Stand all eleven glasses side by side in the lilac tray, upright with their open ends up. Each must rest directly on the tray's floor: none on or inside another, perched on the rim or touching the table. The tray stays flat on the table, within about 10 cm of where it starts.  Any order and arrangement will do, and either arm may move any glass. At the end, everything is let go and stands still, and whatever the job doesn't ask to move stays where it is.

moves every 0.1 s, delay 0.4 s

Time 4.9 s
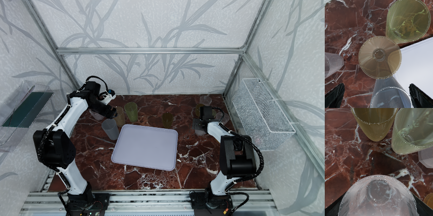C550 R564703381511582556598499482082 L421676385520591536588499453095

R481453486494495500500
R467437491498491500500
R444436493501484500500
R430444491501480500500
R421454488499478500500
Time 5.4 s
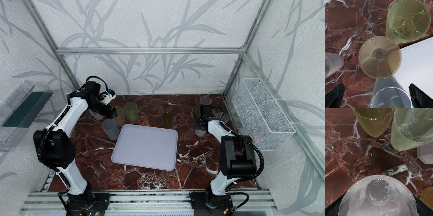C550 R563698379511586550598497482082 L421676385520591536588499453095

R420459488499478500500
R416466492500477500500
R413479494500476500500
R410494493499474500500
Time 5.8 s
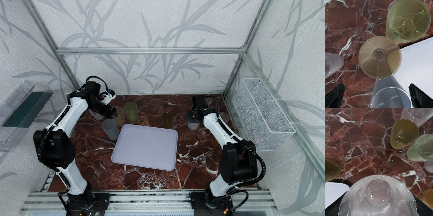C550 R542680380500584555600498503082 L421676385520591536588499453095

R409501493500473500500
R411509495501474501500
R413514498503475502500
R419526498503478502500
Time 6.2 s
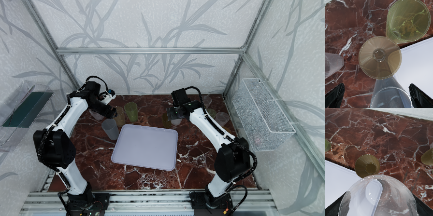C550 R516670380486582556597499526082 L421676385520591536588499453095

R423534498504479503500
R435536497503482502500
R444532497502485502500
R462517499502490502500
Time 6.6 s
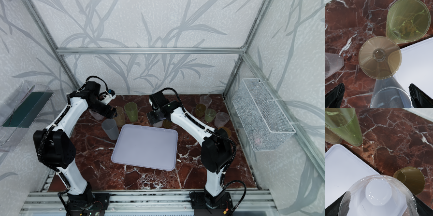C550 R485678378471583548585498553082 L421676385520591536588499453095

R475504500502494503500
R485493500502497503500
R489489501502498503500
R490490500502498503500
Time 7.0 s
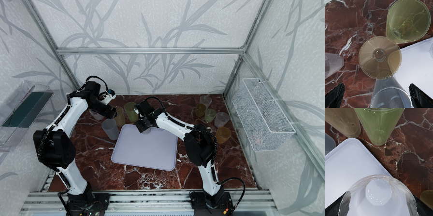C550 R471693376466584542576498565082 L421676385520591536588499453095

R492493499
R492495498
R493495498
R494495498
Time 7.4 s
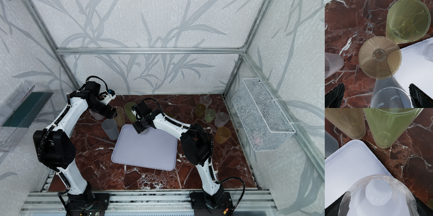C550 R468694376464583542574498567082 L421676385520591536588499453095

R495496498
R496496499
R498497500
R500498501
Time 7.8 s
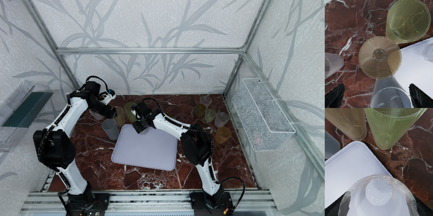C550 R467694376463583542574498568082 L421676385520591536588499453095

R501499501
hold
hold
R499506502501501501500 L503503503501500500500
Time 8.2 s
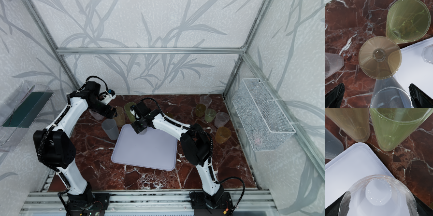C550 R465693376462582542573499568082 L421676385520591536588499453095

R497513504502501502500 L506505506503499500500
R498521502 L510514513
R502530498499501499500 L512524517
R504530496498501497500 L513535520
R504526496497501497500 L513541522
R504520496498501497500 L511537518498499500500
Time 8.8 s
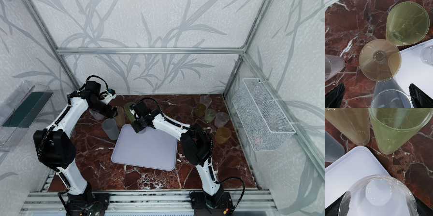C550 R464693377460580544573499568082 L422676387520590539588500452095

R505516495498500498500 L509531514498499500500
R505515495498500498500 L505518507
R505514495498500498500 L502509502499499500500
R504511496498501498500 L500503500
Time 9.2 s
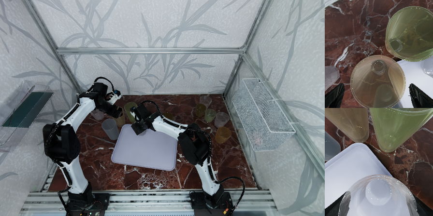C550 R464698377461581544573499568082 L427685393520590538588500452095

R504511496498501498500 L500502499
R504511496498501497500 L500502499
R504510496498501498500 L499502499
R503508497498500498514 L500502499499499500494
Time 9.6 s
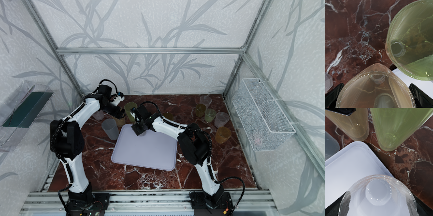C550 R465699377461581544573499568082 L429691396521591537588500452095

R502506498499500499514 L500502499499499500494
R501503499499500499510 L500502499499499500488
R501503499 L500502499499500500488
R501503499 L500502499499500500488
